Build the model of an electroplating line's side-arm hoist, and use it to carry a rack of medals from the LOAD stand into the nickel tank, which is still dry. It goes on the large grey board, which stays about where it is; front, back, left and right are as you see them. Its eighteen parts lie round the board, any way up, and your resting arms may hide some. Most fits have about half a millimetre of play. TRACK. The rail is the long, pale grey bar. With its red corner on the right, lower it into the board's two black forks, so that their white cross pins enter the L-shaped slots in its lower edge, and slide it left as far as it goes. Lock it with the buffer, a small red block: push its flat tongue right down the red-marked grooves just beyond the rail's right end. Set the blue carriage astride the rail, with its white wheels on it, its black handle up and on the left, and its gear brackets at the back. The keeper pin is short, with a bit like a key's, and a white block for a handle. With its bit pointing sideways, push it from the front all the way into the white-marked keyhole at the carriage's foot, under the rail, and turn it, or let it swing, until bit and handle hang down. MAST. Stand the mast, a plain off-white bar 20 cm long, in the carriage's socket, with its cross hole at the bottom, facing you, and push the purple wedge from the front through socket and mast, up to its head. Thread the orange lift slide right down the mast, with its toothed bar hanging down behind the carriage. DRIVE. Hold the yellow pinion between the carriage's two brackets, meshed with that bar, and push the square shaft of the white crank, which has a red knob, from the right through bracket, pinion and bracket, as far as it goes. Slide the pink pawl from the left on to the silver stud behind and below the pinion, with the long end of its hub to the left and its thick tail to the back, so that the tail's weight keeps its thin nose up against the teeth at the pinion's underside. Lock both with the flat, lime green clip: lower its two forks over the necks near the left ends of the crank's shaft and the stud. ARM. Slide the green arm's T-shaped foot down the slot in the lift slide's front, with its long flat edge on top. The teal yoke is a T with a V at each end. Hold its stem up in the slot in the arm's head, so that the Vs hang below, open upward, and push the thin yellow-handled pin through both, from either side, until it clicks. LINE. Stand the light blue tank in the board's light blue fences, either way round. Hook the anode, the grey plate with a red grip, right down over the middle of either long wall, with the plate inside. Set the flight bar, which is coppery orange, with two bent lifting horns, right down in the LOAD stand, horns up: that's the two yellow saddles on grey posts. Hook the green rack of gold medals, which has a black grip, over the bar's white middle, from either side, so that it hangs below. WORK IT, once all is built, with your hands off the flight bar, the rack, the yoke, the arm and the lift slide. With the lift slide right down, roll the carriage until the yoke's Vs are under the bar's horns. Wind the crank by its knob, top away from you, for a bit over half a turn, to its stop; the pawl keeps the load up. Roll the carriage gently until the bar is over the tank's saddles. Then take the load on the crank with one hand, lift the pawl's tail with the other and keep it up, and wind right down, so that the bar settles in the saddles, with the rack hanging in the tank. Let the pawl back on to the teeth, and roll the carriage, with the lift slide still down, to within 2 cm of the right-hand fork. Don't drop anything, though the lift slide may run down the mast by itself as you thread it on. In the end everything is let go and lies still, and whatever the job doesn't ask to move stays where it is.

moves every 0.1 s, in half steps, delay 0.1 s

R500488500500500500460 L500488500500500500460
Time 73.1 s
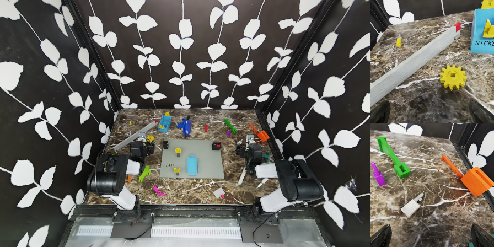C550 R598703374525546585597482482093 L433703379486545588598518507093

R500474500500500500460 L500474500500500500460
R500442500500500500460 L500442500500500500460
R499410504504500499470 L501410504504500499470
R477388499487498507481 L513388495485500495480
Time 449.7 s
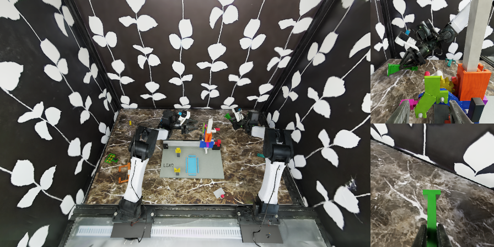C550 R582700428458549577587497549010 L519679394600500497497495400046

R481322518529500500491
R483350514524502499491
R480338511525502501491
R474332504523504501491
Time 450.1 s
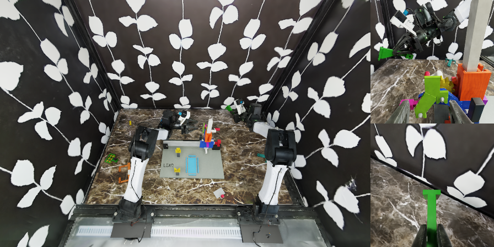C550 R580683431458541581587492549010 L519679394600500497497495400046

R469316499523504503491
R477342497521504502491
R471336488521504504491
R468336482518506506491
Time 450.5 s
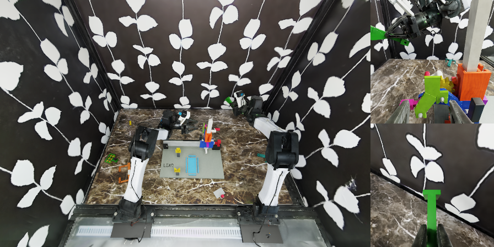C550 R575666432458534584587489548010 L519679394600500497497495400046

R451332470512508510491
R459356472512506508491
R454350465510506510491
R449356456505510513491
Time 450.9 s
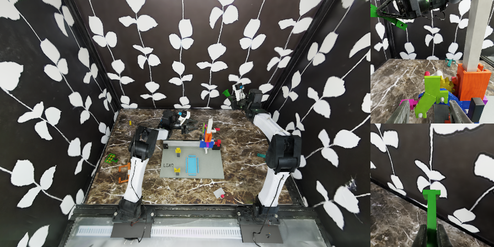C550 R567651430457530585588491547010 L519679394600500497497495400046

R437354444499512516491
R450378449501508514491
R455388444499508513491
R463404444495512513491
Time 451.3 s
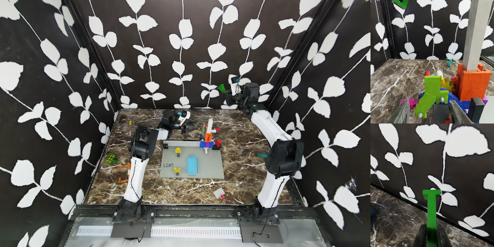C550 R556638426456529585589497546010 L519679394600500497497495400046

R463412441491514514491
R452414431487514515491
R444414420487514515491
R447418415485514516491
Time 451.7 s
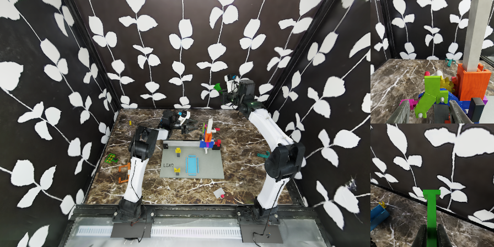C550 R547633420458534584590506542010 L519679394600500497497495400046

R457432413483518514491
R465446411480520512491
R468458411478520511491
R474464407477520509491
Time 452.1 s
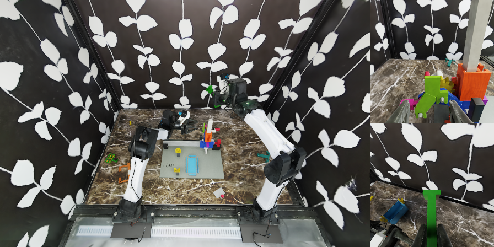C550 R535630409459542581591516537010 L519679394600500497497495400046

R477464405477522507491
R483464401478522505491
R500458424489520504491
R508460423490520502491
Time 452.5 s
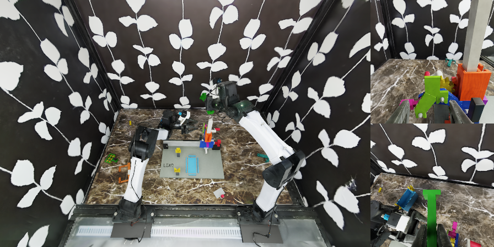C550 R526632397463554576593523529010 L519679394600500497497495400046

R510462416490522500491
R506462405487522499491
R507458421492518500491
R517458417494518499491
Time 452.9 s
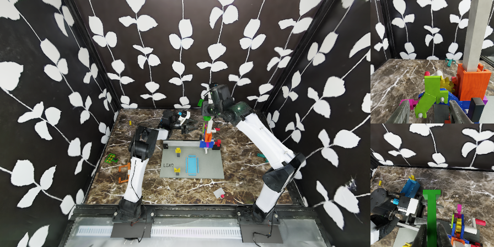C550 R522634386468562572595523521010 L519679394600500497497495400046

R528462414493522495491
R530466401492524493491
R528460420497518495491
R537462416498520492491
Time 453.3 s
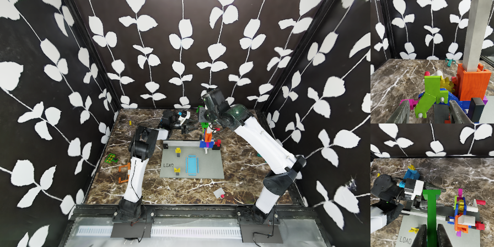C550 R519634375474568569596522515010 L519679394600500497497495400046

R547462416500522490491
R553464403499524486491
R549462422502518491491
R562470425503520487491
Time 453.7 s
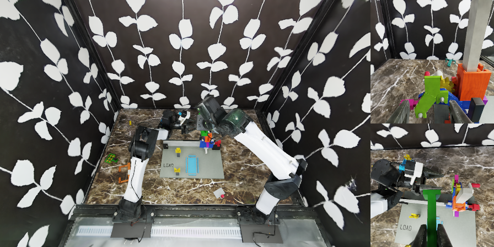C550 R519634363481572567598517509010 L519679394600500497497495400046

R576482426504522481491
R582492423505522474491
R577520449500516473491
R575544486499514476491
